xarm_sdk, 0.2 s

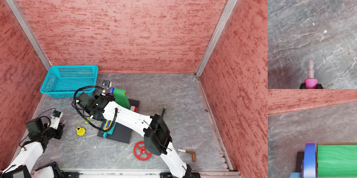R 366 55 224, 86 -21 -47, -23 -97 0, 10. L 270 345 62, 74 -12 -66, -26 -96 -11, 13. Camera -123 -66 882, 63 -1 -78, 0 -100 1
right.set_servo_cartesian([365.7, 55.5, 224.5, 180.0, -62.2, -13.6])
right.set_gripper_position(86)
left.set_servo_cartesian([269.7, 345.4, 62.2, -170.6, -47.7, -22.1])
left.set_gripper_position(118)

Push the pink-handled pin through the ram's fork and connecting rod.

right.set_servo_cartesian([365.8, 55.3, 224.7, 179.9, -62.3, -13.5])
right.set_gripper_position(0)
left.set_servo_cartesian([291.3, 325.1, 84.5, -153.2, -53.8, -45.6])
left.set_gripper_position(0)
